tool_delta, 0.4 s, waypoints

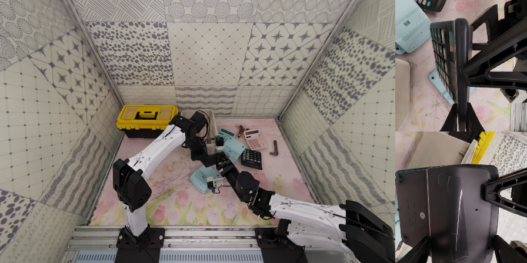R 112 601 323, -39 17 91, -47 -88 -4, 78. L 40 600 326, 46 88 -12, 6 -16 -98, 12. Camera 799, 0 77 63, 100 0 0

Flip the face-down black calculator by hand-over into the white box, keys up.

R500499498500499500514 L501502501499501500488
